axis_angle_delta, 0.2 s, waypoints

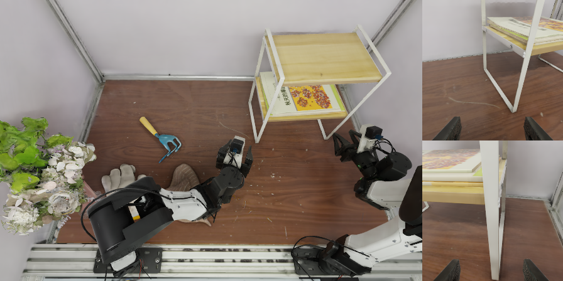R 394 -416 108, 96 22 -15, 22 -98 -1, 61. L 332 -40 132, 92 -35 -16, -36 -93 1, 61. Camera 9 58 769, 47 0 -88, 1 -100 1

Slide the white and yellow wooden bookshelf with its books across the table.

right position: 2.8 0.2 -0.6; rotation: 0.03 0.50 0.86 0.4; gripper: 6.0
left position: 4.0 -6.5 -1.5; rotation: 0.27 -0.12 -0.96 3.8; gripper: 6.0
